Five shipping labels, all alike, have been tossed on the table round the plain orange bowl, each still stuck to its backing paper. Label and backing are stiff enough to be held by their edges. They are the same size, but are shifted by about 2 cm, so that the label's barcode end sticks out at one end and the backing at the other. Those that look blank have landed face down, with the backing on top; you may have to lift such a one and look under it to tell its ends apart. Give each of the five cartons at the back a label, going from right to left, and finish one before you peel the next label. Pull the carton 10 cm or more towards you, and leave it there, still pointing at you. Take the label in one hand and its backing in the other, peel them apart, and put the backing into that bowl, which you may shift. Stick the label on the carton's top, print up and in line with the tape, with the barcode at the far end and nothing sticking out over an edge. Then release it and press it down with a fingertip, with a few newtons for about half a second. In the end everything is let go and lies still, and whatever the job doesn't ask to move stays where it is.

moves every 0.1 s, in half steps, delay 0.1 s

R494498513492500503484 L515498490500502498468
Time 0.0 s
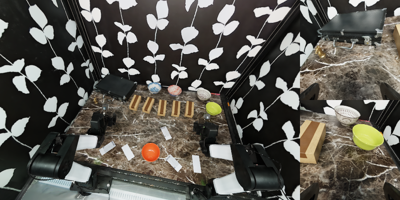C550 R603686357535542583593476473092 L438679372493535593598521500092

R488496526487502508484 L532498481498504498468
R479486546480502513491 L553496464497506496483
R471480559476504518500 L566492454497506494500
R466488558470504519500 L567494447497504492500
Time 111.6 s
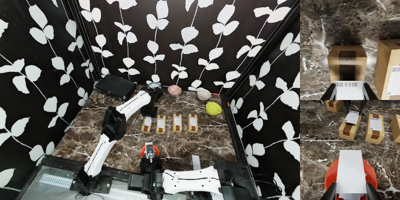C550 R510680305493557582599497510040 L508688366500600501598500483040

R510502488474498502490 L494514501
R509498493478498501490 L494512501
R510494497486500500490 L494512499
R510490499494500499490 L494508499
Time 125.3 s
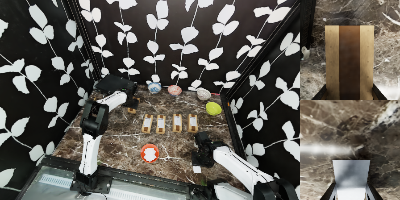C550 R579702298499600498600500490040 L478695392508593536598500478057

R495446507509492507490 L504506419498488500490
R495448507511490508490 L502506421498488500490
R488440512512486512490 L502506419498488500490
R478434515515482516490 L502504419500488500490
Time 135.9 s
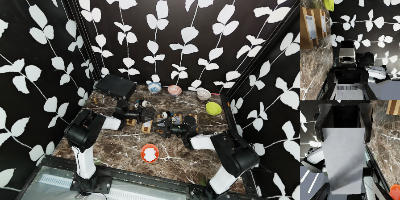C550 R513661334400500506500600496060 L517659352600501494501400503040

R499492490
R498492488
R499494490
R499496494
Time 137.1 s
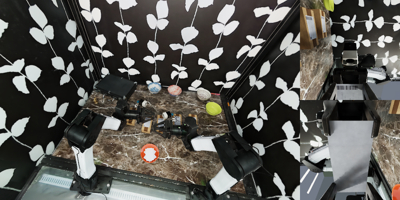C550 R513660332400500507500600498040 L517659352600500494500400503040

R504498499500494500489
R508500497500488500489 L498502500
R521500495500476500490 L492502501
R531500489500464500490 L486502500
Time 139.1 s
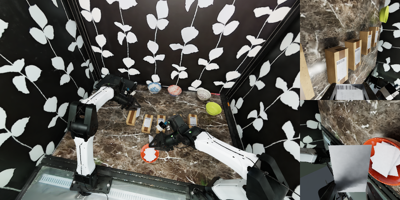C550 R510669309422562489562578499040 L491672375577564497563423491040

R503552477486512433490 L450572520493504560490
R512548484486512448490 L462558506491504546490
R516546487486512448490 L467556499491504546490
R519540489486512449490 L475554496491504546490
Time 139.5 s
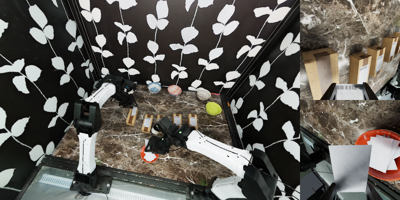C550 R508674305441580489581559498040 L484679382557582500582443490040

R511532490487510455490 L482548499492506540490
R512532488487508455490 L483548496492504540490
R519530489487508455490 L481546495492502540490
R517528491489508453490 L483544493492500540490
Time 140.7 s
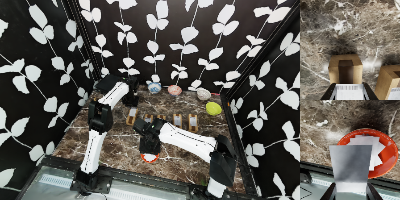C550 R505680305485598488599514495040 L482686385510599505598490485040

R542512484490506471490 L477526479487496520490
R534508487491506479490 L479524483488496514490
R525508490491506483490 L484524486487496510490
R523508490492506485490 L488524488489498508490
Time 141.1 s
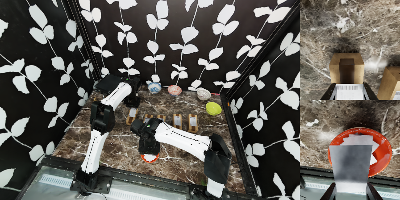C550 R507681304493599486600506495040 L481687384503600504599498485040

R519508493492506487490 L490520487489498508490
R515506494494504489490 L493512491493500505490
R510504497497502492490 L495502495
R504500499
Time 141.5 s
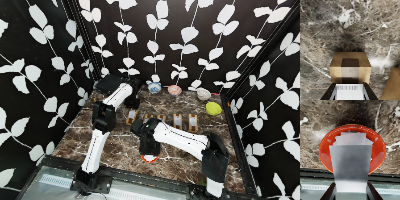C550 R510682303499599483600500493040 L480690382499600499599501486040

hold
hold
hold
hold
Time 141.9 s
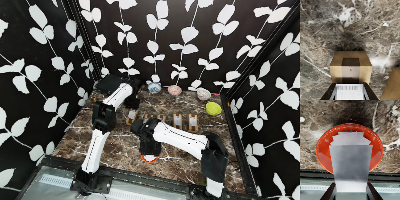C550 R510682303500599483600499493040 L480690382499600499599501486040

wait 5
R498514500 L502508502
R498530500 L502518502
R498546500 L502520502
R502560498 L502518500
R500548498 L502510502502500500514
R498530500 L502508500500500500511
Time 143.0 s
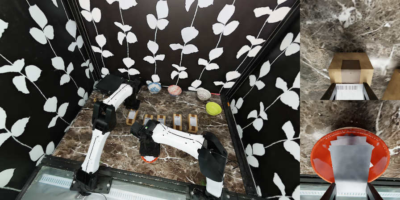C550 R510688303501599483600498493040 L480692382499600499599501486042

R496514501 L503480504506500497508
R502508498 L507452505511500494500
R504508497500500500514 L514450488511500494515
R505508495500500500512 L522448470511500494515
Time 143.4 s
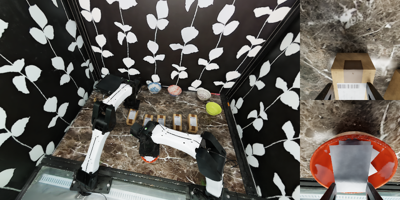C550 R509689303499599484600500493041 L479691383499600500599501486054

R506504497500500500509 L524464460509500495528
R502498498 L529486461505500495520
R500482500 L525502478504500497511
R500470500 L519506493
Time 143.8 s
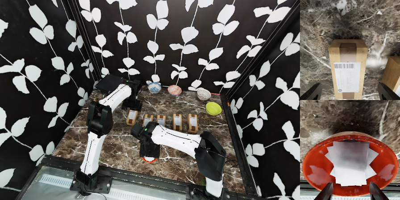C550 R510690303500599483600499493051 L481687376500600502599500485085

R498464500 L512502500
R498458500 L508502501502498498500
R498456500 L508504497
R500458500 L508502497
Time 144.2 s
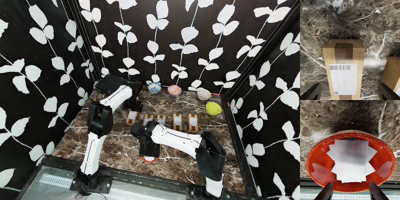C550 R510688303500599483600498493051 L482688376500600502599500486086

R500458500 L508504497
R500456500 L508506497498498498500
R502460498 L507508495
R502466498 L507506495
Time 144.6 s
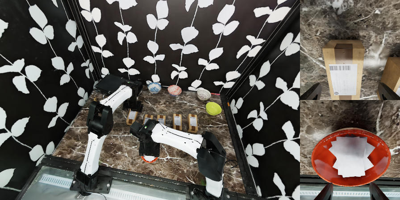C550 R510685303501598483600498493051 L482688377500600503599500486086

R502470498 L507506495
R500470500 L507506495
R498470500 L507506495
R498470500 L507506495
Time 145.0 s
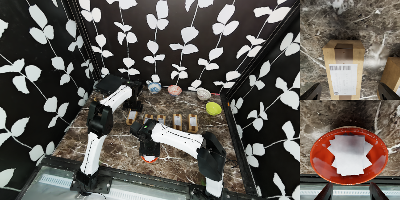C550 R510685303501598482600497493051 L482688377500600503599500486086

R498474500 L505506495
R498484500 L505506495
R500494500 L503506495
L504506497
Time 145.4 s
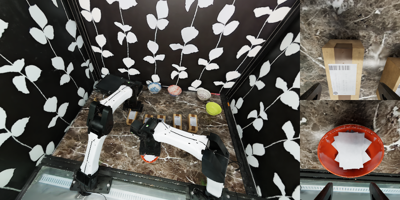C550 R510681303499599484600500493051 L482688376500600503599500487086

R500504500 L502506498
R498504500 L500506498
R498504500 L500506498
R498504500 L500506498
R498504500 L500506500
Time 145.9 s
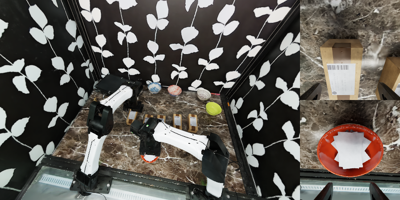C550 R510681303499599484600500492051 L482688376501600502599500487086

R498504500
R498504500
R498504500
R498504500
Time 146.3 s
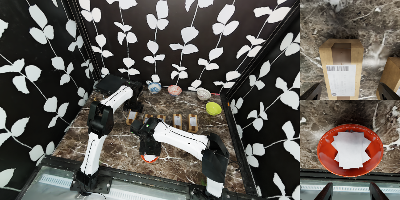C550 R510681303499599484600500493051 L482689376500600502599500487086

hold
L500498500502500500460
L500498500502500500460
R500504500 L500498500502500500464
L500492502502500500484
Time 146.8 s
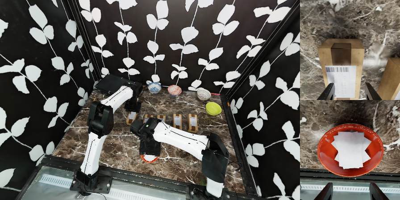C550 R510681303499599484600500493051 L482690376500600501599500487039

L500492502502500500492
L500492502
L500492502
L500492502
R523482505504500499529 L500508502
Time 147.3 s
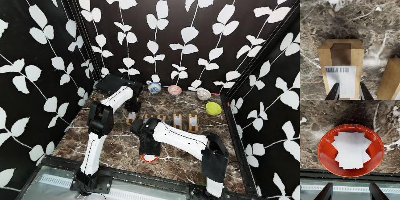C550 R510681303499599484600500493051 L482690376500600501599500487031

R544460508510500499529 L500524502
R545460505510500499515 L500526502
R567454504514500500500 L498528500
R586460509516500500500 L498530500
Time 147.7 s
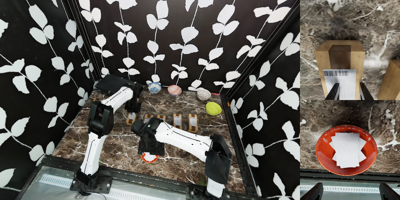C550 R513678304499599488600500493080 L482691376501600502599500487031

R603464513518500497500 L498538498
R577470515516498500500 L498538498
R575476515516496500500 L498540498
R581482514516494500500 L498540498
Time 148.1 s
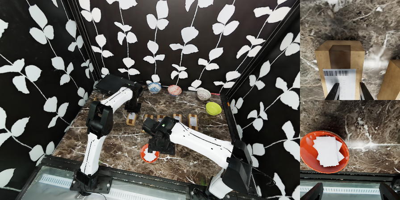C550 R524674305500600495600500490080 L482691376501600503599499487031

R597484516518494497500 L498540498
R575482515518494501500 L498540498
R571482516518494501500 L498540498
R575488517518494501500 L498540498
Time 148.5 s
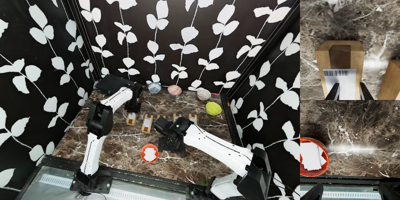C550 R537672307501600501600499490080 L482691376501600503599499487031

R592490518520494499500 L498540498
R573490515518494499500 L498540498
R569488514518492499500 L498540498
R575492515518492499500 L498540498
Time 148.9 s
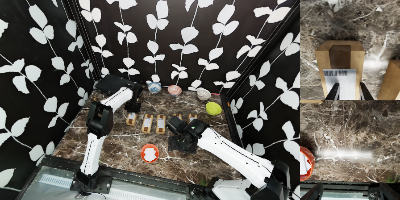C550 R549670309501600510600500490080 L482691376501600503599499487031

R591494514520492497500 L498540498
R573492511518492497500 L498540498
R569492512518490497500 L498512500500500502500
R571496516518490497500 L498486502502500500500
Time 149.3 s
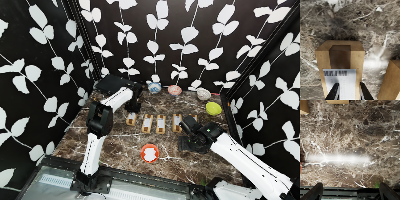C550 R561669310502599517599500490080 L482691376501600503599499487031

R588496517520492497500 L501460504506500499500
R567494512518490499500 L503458506506500497500
R563492513520488499500 L503440508512500496500
R567494514520486497500 L501428506515500494500
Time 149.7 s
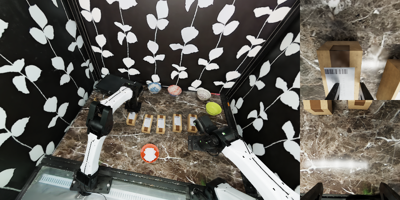C550 R574669312503597524599500488080 L483689377502600505599499487031

R579496516520488499500 L501414504517500491500
R557494514518486499500 L501422504517500491500
R539494514522482501500 L486422488516498496540
R529494516526480500500 L471424472514498498540
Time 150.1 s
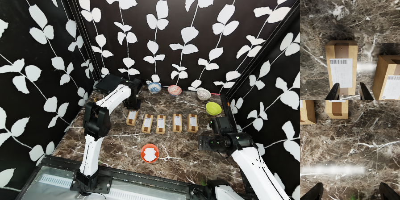C550 R586668313506595530599499485080 L483681377505599510599497486041

R522494515522484501500 L471440470510498499530
R510492515518488501500 L458452460512498500510
R496494515512488502500 L448468453512496500505
R491498509510490502500 L436476441512496502500
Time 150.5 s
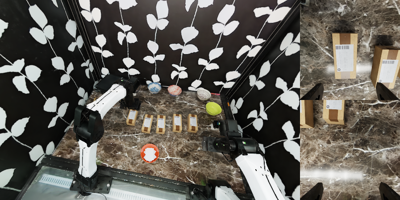C550 R590668314505593536599499489080 L480673370506599514599496486080

R493498507509492503500 L451472467514496502500
R493498507509492503500 L450472477520496501500
R493498507509494503500 L447480472520498501500
R495498505507496503500 L434488451518498501500
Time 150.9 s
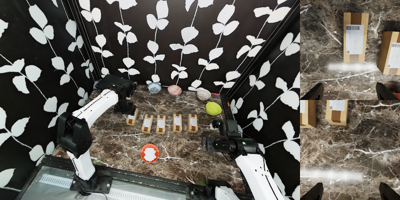C550 R590668315503592538600500492080 L471671360506598518599496489080

R497498505 L449482469516498502500
L452480475520498501500
L451486471518500501500
L436496451517500504500
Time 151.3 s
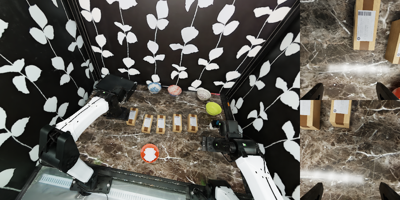C550 R589668316502591540600501493080 L464670351506597522599496490080

L449490467515500504500
L451488469517500504500
L448492465517500504500
L435500447515498504500
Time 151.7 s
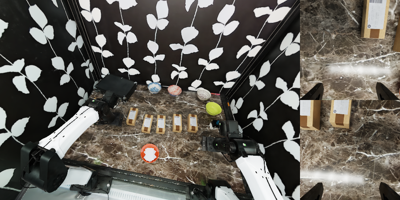C550 R589668316502591540600501493080 L457669344506596527600497491080

L450494463515500504500
L455492468515502504500
L459498470511502504500
L454502464509500505500
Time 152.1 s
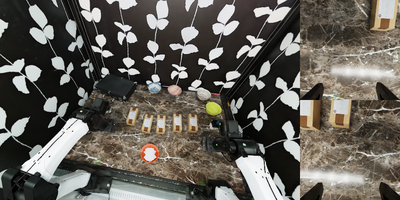C550 R589668316502591540600501493080 L448668335504594533600498493080

L461498468509502503500
L468500473509504503500
L476504477505504503500
L483504480504504501500
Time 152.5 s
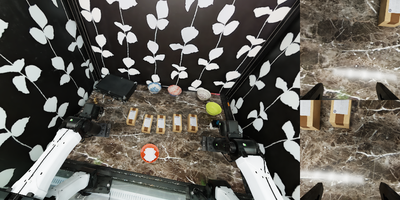C550 R589668316502591540600501493080 L443667331503593537600499495080

L485502484
L485502484506502501500
L487502484506502501500
L488502486506502501500
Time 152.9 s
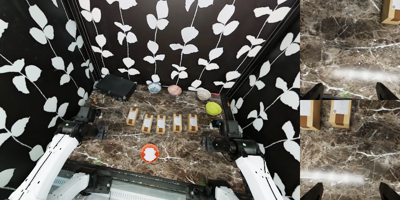C550 R589668316502591540600501493080 L440667328502592539600500495080

L486502488506502499500
L491502493
L497504496
hold
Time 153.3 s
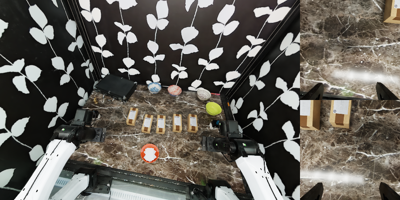C550 R589668316502591540600501493080 L439667326502591541600500496080

L500504500
L500504500
hold
hold
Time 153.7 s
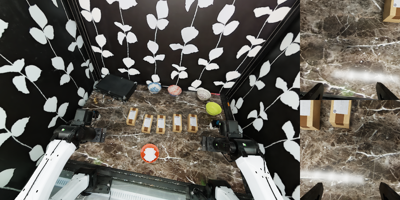C550 R589668316502591540600501493080 L439667326502591541600500495080

hold
L501498504
L501498504
L501498504
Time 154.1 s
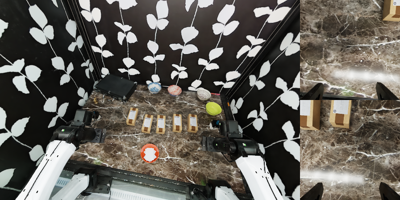C550 R589668315502592540600501493080 L439668326503591541600500494080

L501498504
hold
hold
hold
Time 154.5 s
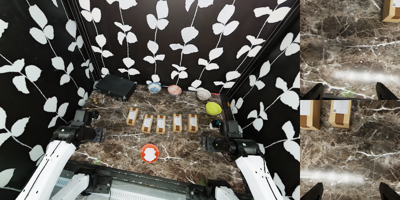C550 R589668315502592540600501493080 L439668326503591542600500494080

hold
hold
hold
hold
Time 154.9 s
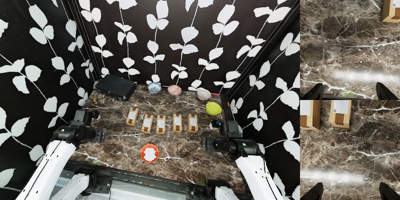C550 R589668315502592540600501493080 L439667326503591542600500494080

hold
hold
hold
hold
